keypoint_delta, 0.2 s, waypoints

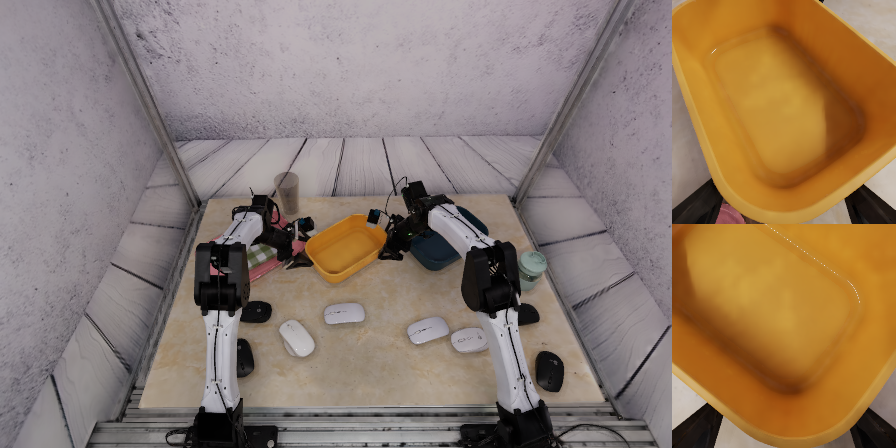R 141 831 644, -51 84 16, 28 -1 96, 86. L -92 832 620, 76 64 8, 10 0 -100, 84. Camera 885, -1 75 66, 100 1 0

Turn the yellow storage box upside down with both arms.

R485493496497492502486496486 L506491501500499511504495494
